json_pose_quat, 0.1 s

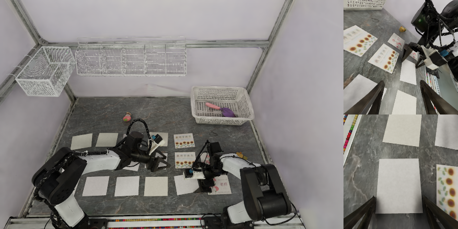R 183 -177 14, -9 57 -82, 99 15 0, 91. L 253 -39 90, -2 -90 -43, -80 -24 54, 71. Camera -109 -56 883, 63 -2 -78, -2 -100 1
{"right": {"position": [0.183, -0.177, 0.014], "rotation": [0.228, -0.623, -0.722, -0.196], "gripper": 0.091}, "left": {"position": [0.253, -0.039, 0.090], "rotation": [0.480, 0.754, -0.385, 0.232], "gripper": 0.071}}

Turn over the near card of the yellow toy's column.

{"right": {"gripper": 0.092}, "left": {"position": [0.242, -0.041, 0.099], "rotation": [0.415, 0.650, -0.528, 0.355], "gripper": 0.072}}
